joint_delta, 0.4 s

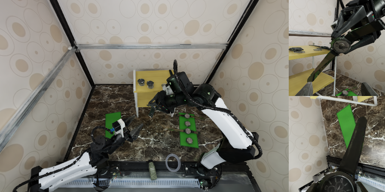R joints 50 90 119 -74 -14 68, 221 2 393, 25 67 -70, -14 -69 -71, 46. L joints -61 28 16 31 -11 1, 160 86 341, 62 -72 31, -77 -63 6, 61. Camera -119 53 876, 64 0 -77, 0 -100 1

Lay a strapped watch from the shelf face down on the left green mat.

R490522479516416589494 L518573538547516500501
